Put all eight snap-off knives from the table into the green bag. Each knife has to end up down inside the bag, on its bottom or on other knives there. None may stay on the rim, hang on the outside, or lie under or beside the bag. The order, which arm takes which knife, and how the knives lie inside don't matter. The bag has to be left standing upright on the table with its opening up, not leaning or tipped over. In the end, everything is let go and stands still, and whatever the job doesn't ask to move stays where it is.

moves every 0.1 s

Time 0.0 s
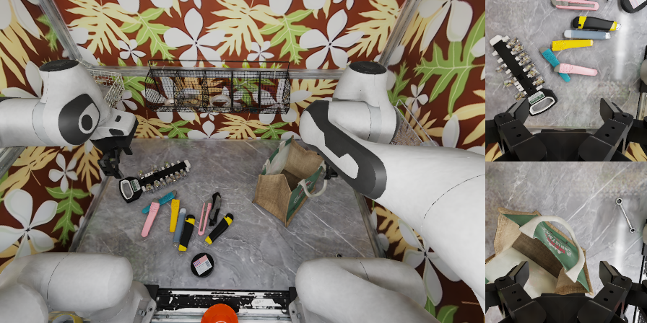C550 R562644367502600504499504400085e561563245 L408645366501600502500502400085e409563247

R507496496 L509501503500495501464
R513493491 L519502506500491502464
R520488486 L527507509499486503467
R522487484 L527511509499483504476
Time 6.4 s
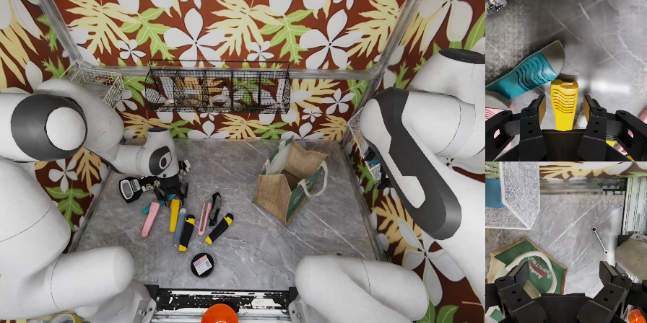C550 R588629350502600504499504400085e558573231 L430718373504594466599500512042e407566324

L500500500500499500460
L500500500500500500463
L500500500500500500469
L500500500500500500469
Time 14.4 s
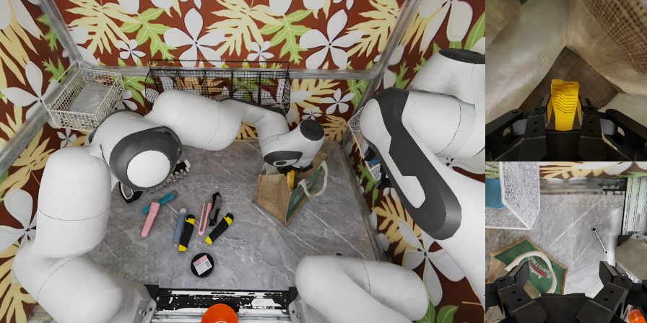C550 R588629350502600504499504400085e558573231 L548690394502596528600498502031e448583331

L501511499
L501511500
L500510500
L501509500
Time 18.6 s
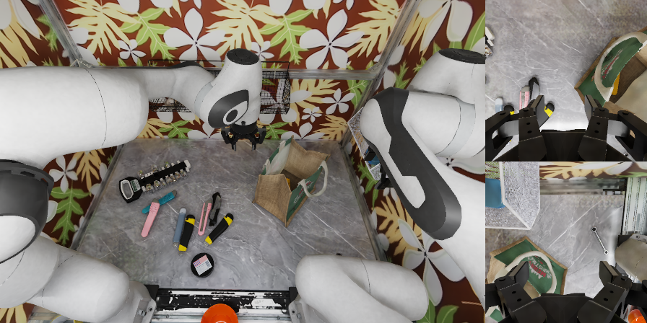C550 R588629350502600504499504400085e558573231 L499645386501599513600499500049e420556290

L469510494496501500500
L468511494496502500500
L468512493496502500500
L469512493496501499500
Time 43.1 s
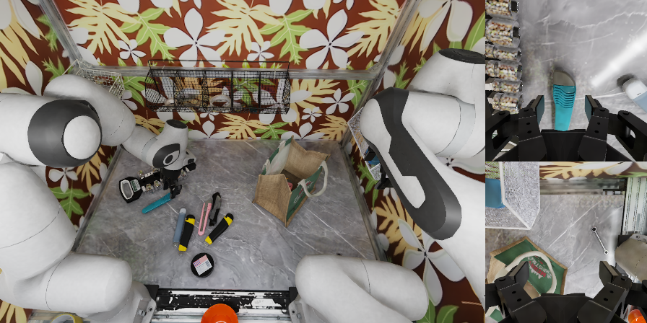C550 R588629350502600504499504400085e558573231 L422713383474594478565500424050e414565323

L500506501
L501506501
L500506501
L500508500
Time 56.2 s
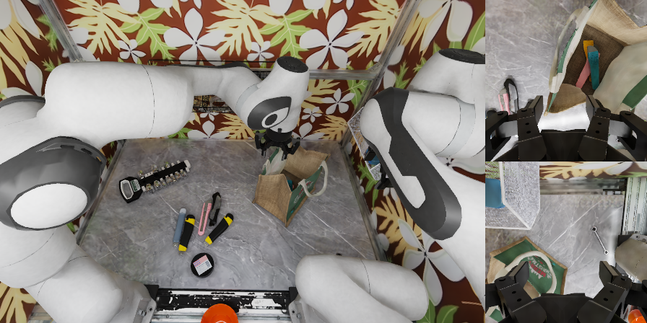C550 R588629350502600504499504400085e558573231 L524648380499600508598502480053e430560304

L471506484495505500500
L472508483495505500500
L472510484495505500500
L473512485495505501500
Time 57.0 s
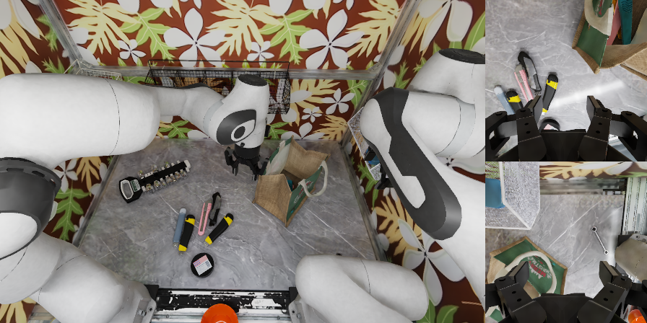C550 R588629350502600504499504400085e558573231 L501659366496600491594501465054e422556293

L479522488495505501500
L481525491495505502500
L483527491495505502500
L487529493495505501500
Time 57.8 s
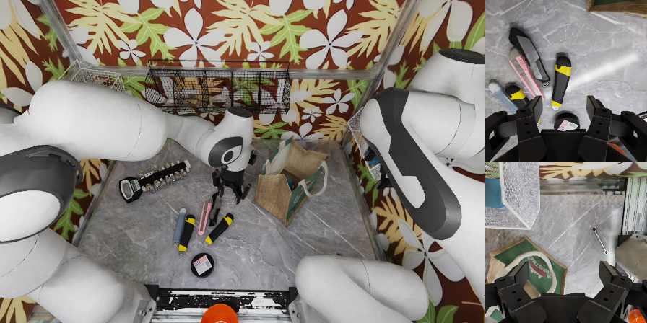C550 R588629350502600504499504400085e558573231 L488683359488597478588500453054e424558300

L496533499497504501500
L499519501
L499512501499501501500
L499509501
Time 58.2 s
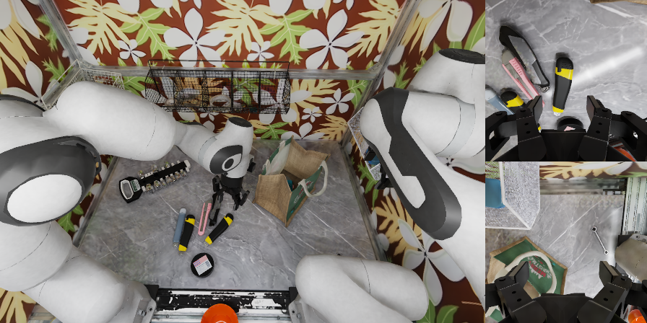C550 R588629350502600504499504400085e558573231 L487691358486596476587500451054e427560305

L500514501499502501500
L501515502
L501512502
L500511501
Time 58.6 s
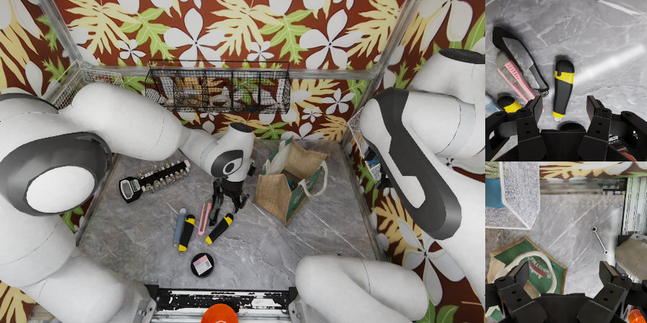C550 R588629350502600504499504400085e558573231 L486696358485596475586500449054e428561309

L500511501
L500510501
L501508502
L501508501
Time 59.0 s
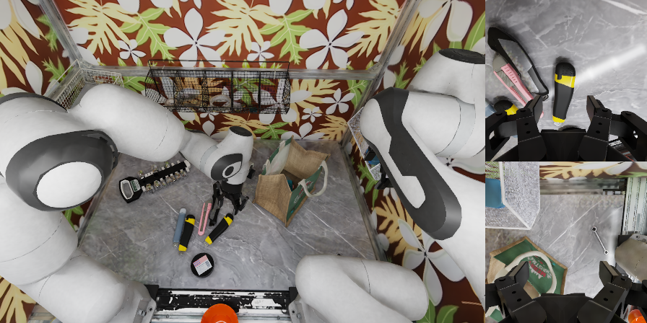C550 R588629350502600504499504400085e558573231 L486700358485596475586500449054e429562311

L501508501
L501509501
L501506502
L501503502
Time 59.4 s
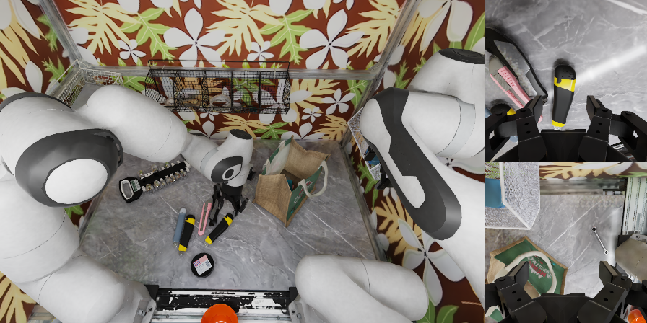C550 R588629350502600504499504400085e558573231 L486702358485596475586500449054e430563312

hold
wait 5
L501509499503501498500
L501517499507501496500
L499521497508500495500
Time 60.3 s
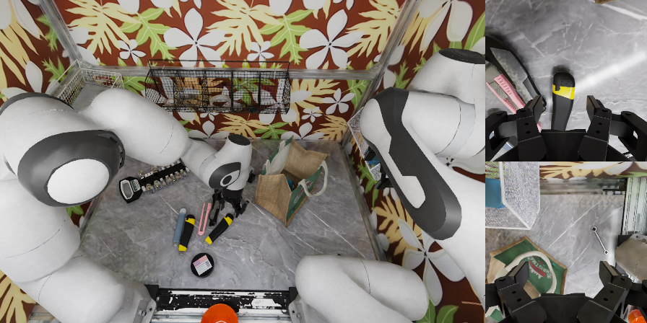C550 R588629350502600504499504400085e558573231 L487707358489598481586500448054e431563313

L499517498508500495500
L500512501505501497500
L500511500503500499500
L500511501
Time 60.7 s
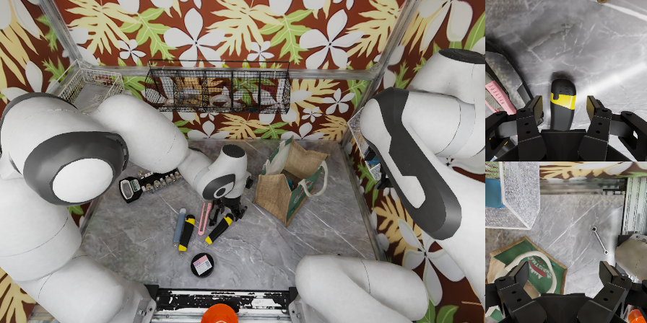C550 R588629350502600504499504400085e558573231 L487712358492599488586500448054e432564314

L500511501
L499507500
L500506500
L500505500
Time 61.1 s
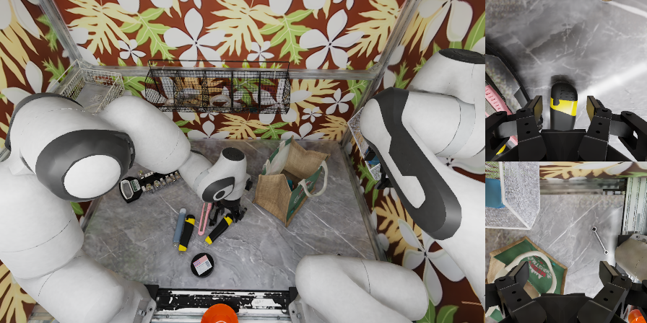C550 R588629350502600504499504400085e558573231 L487715358492599488586500448054e433566316

L500507500
L500507501
L500507501
L501507500
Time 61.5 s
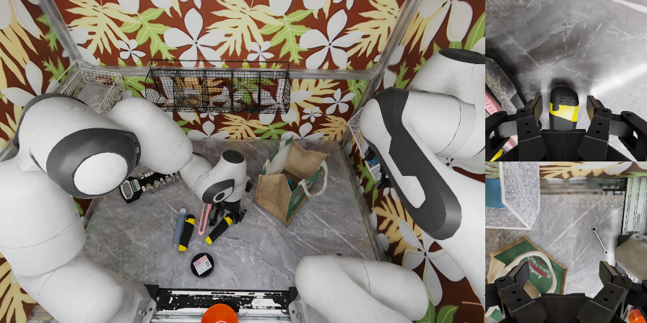C550 R588629350502600504499504400085e558573231 L487718358492599488586500448054e434567318

L501505500
hold
hold
hold
hold
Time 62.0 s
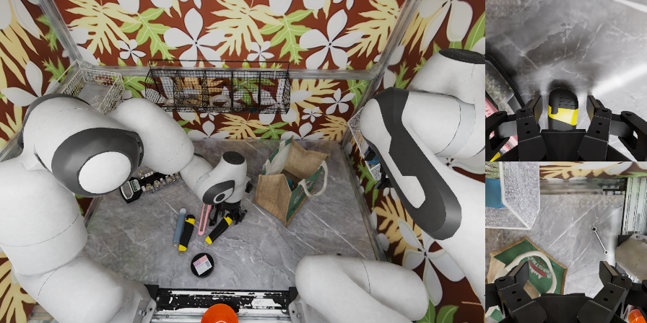C550 R588629350502600504499504400085e558573231 L487719358493599488586500448054e435568319

L499499500500501500460
L499499500500500500460
L500499500500500500460
L500500499500500500460
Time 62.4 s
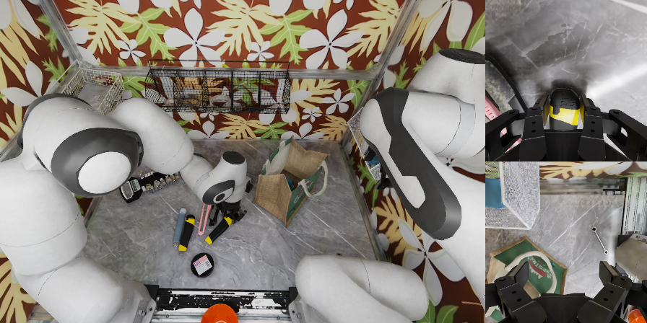C550 R588629350502600504499504400085e558573231 L487719358492599488586500448036e435567319

L499500499500500500464
L500500499500500500464
L500500499500500500464
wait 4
L500490500
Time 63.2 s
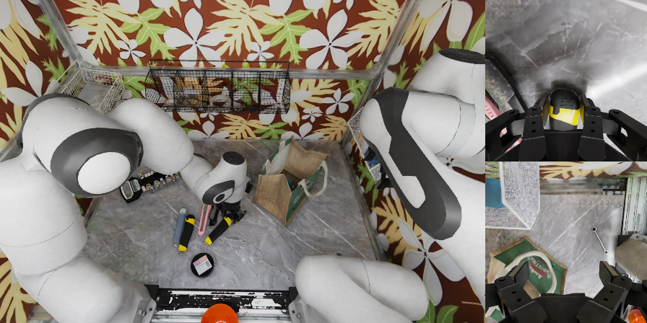C550 R588629350502600504499504400085e558573231 L487719358493599488586500448036e434567317

L500480500
L501461501500499500490
L501451502501498500490
L504445503502497499490
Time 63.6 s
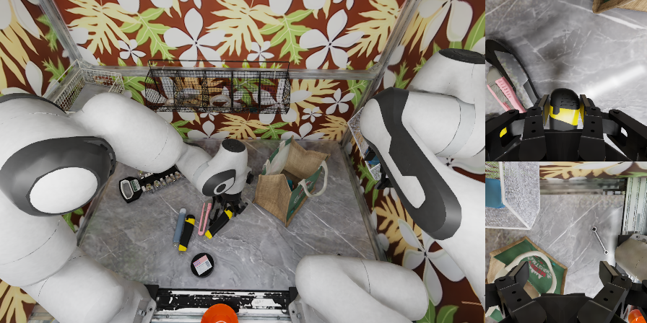C550 R588629350502600504499504400085e558573231 L488702359494599490587501450036e428561307

L506446504503495499490
L509448506503494499490
L512448509503493500490
L517448511504492500490
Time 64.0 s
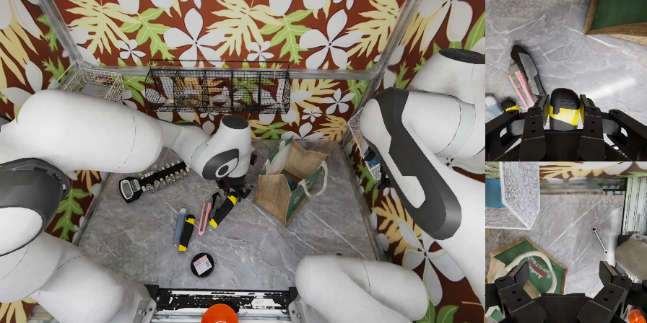C550 R588629350502600504499504400085e558573231 L493679362496600495591502459036e422556294

L519450513504492500490
L522453515505492501490
L525455518505492501490
L530458520505492501490
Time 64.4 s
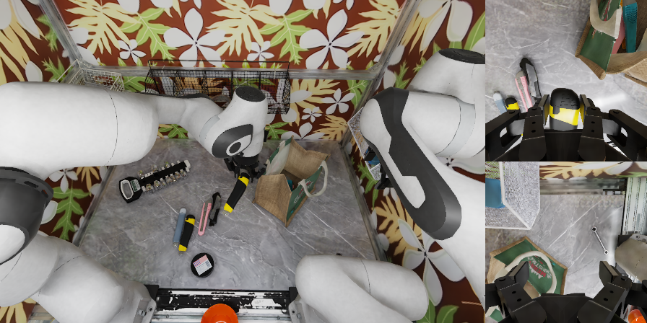C550 R588629350502600504499504400085e558573231 L503659368497600503596504471036e421556291

L532462522505492501490
L532470523504492501490
L531474521504493501490
L527480520503494502490
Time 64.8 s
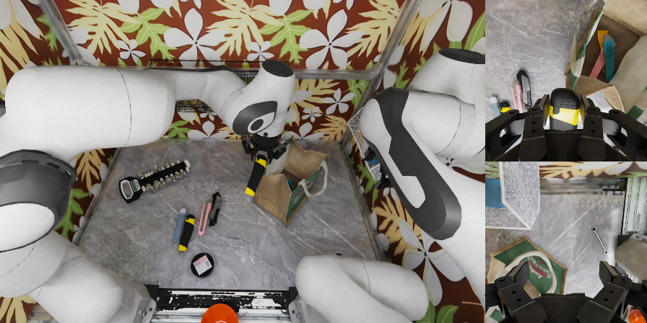C550 R588629350502600504499504400085e558573231 L516647377496600509598505482036e426558299

L525483519503495502490
L525486518503495501490
L526487519503495501490
L526488518502496501490
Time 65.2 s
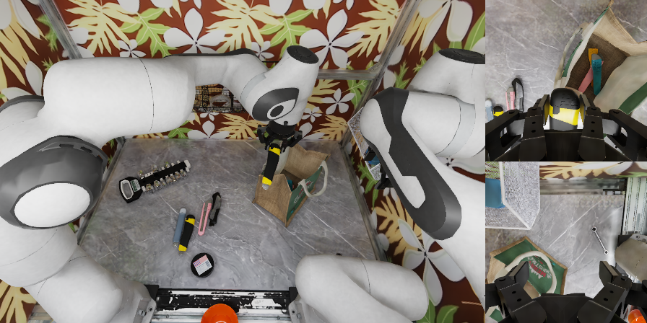C550 R588629350502600504499504400085e558573231 L527641384495599512599507490036e433562307

L527489520502496501490
L527491520502496501490
L526493520502496502490
L515496513502497502490
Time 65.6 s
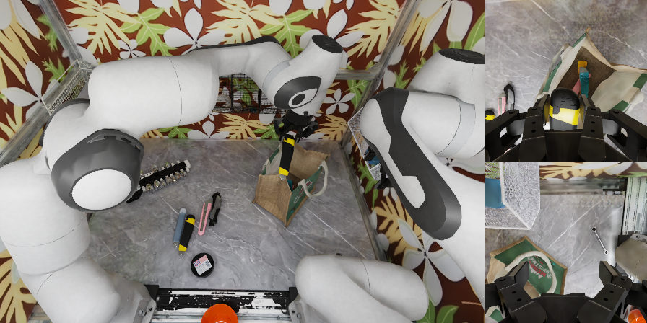C550 R588629350502600504499504400085e558573231 L538638390493599515600508495036e442569315

L510497510
L510496509501498500490
L512497511
L511500510501499501490
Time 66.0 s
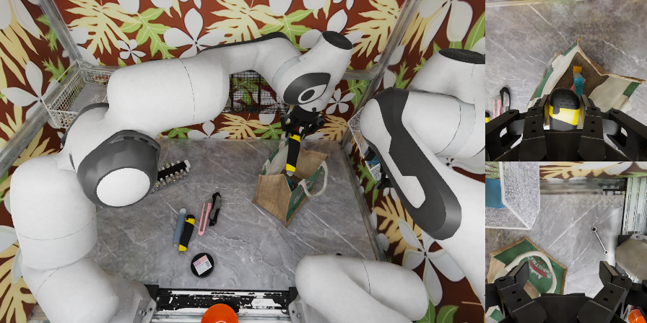C550 R588629350502600504499504400085e558573231 L543637394493598516600508497036e446573319

L508499508
L508497508501498501490
L504499506
L504500507
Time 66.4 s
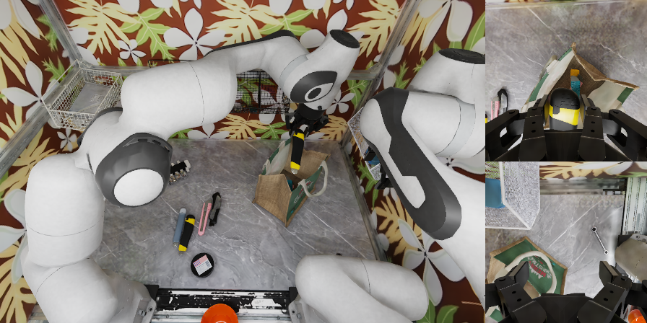C550 R588629350502600504499504400085e558573231 L546637395492598516600508499036e450577321

L504499506
L505499507
L505500506
L505500506
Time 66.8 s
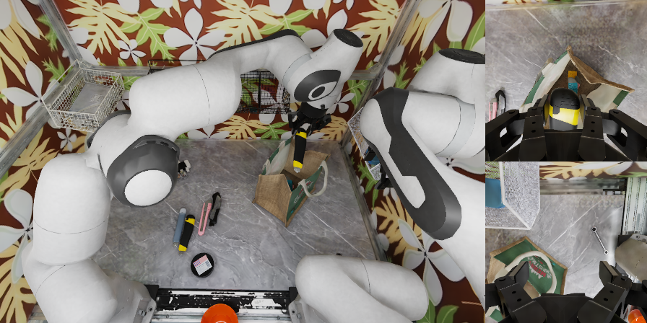C550 R588629350502600504499504400085e558573231 L548637397492598516600508499036e452579322

L505499506
L503499505
L500500504
L498500503
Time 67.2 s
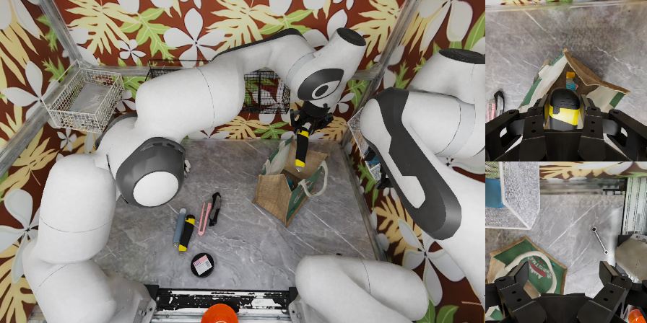C550 R588629350502600504499504400085e558573231 L550637398492598516600508499036e454582323

L498499502
L499499502
L499499502
hold
hold
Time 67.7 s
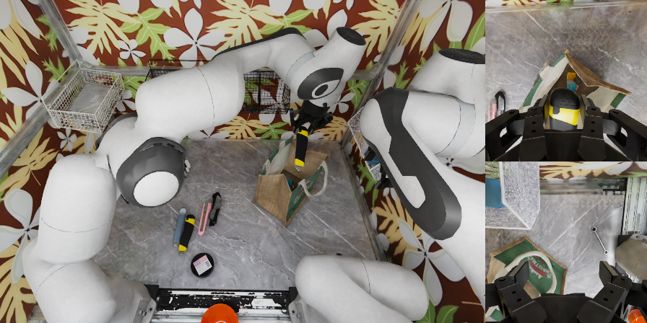C550 R588629350502600504499504400085e558573231 L550637398491598517600509499036e454581323

hold
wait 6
L500509500504500500490
L500518501509500500490
L499529499512500500490
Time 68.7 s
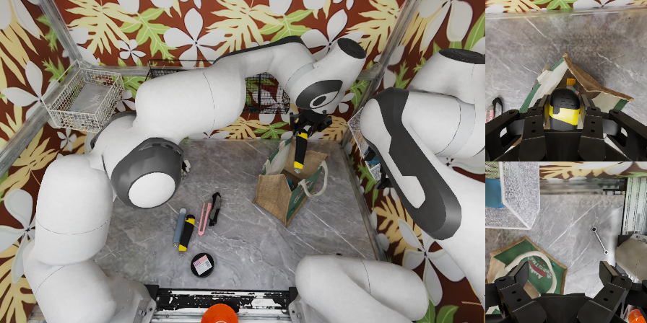C550 R588629350502600504499504400085e558573231 L550642399491596525600509499036e453580322

L498531499513500499490
L498532500508500499490
L499533499
L499532501
